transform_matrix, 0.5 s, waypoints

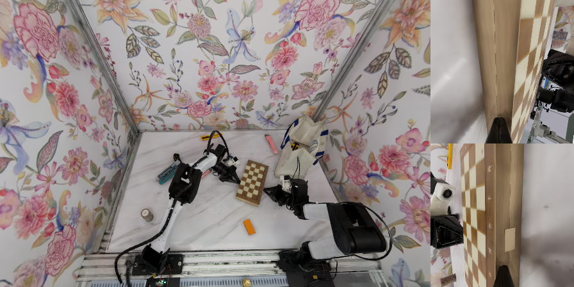R 308 -197 31, 60 60 -53, -22 -52 -83, 0. L 361 -60 25, -38 -77 -51, -20 -47 86, 0. Camera -89 79 899, 63 -2 -77, -2 -100 1
right matrix: 0.769 -0.218 0.600 0.308 -0.613 -0.519 0.596 -0.197 0.181 -0.827 -0.533 0.031; gripper: 0.000
left matrix: 0.903 -0.198 -0.381 0.361 -0.429 -0.471 -0.771 -0.060 -0.027 0.860 -0.510 0.025; gripper: 0.000

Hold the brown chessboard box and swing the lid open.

right matrix: 0.758 -0.251 0.602 0.309 -0.628 -0.529 0.570 -0.191 0.176 -0.810 -0.559 0.025
left matrix: 0.912 -0.194 -0.361 0.363 -0.408 -0.491 -0.769 -0.065 -0.028 0.849 -0.527 0.020
